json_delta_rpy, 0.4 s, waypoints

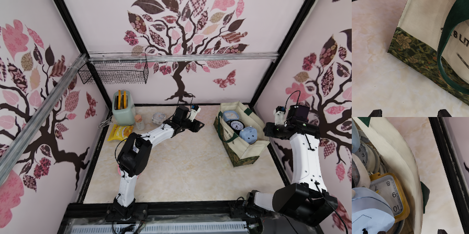R 303 -421 263, 56 -12 -82, -24 -97 -2, 45. L 428 -90 171, 39 -77 -50, -74 -58 33, 48. Camera -116 60 891, 64 -1 -77, -2 -100 -1

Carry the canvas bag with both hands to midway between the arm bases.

{"right": {"position": {"x": 1.3, "y": -12.4, "z": -6.7}, "rotation": {"roll": -1.2, "pitch": -1.5, "yaw": -3.4}, "grip": 0.49}, "left": {"position": {"x": 8.4, "y": -52.1, "z": -6.6}, "rotation": {"roll": -4.5, "pitch": -1.6, "yaw": -6.8}, "grip": 0.53}}
